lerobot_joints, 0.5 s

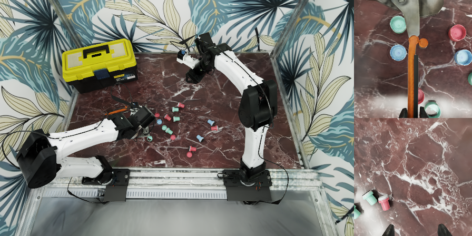R joints 24 114 105 -55 -16 -30, 427 -66 163, 25 41 -87, 84 -54 -1, 43. L joints -49 69 38 -41 -21 -53, 201 163 73, 44 2 -90, 10 -99 2, 11. Camera -159 -24 879, 46 2 -89, 1 -100 -2
{"right_j1.pos": 23.7, "right_j2.pos": 114.3, "right_j3.pos": 105.0, "right_j4.pos": -55.3, "right_j5.pos": -15.7, "right_j6.pos": -29.9, "right_grip.pos": 47, "left_j1.pos": -48.9, "left_j2.pos": 68.8, "left_j3.pos": 37.9, "left_j4.pos": -41.0, "left_j5.pos": -21.4, "left_j6.pos": -52.6, "left_grip.pos": 12}

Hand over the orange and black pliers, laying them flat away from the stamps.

{"right_j1.pos": 26.6, "right_j2.pos": 112.4, "right_j3.pos": 99.5, "right_j4.pos": -53.1, "right_j5.pos": -13.3, "right_j6.pos": -27.2, "right_grip.pos": 48, "left_j1.pos": -42.0, "left_j2.pos": 61.5, "left_j3.pos": 30.6, "left_j4.pos": -51.4, "left_j5.pos": -29.4, "left_j6.pos": -76.0, "left_grip.pos": 0}
